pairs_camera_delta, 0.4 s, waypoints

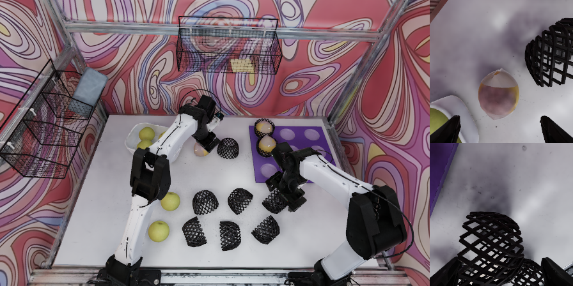R 241 202 870, -2 64 77, 57 64 -52, 88. L -47 -12 997, 8 31 95, 73 63 -27, 89. Camera 886, 3 -62 -78

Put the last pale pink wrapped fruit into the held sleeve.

R: position x=-7 y=-29 z=-36 rotation rx=-2.9 ry=-4.7 rz=-11.8 grip=+1 | L: position x=+0 y=+0 z=+0 grip=+1
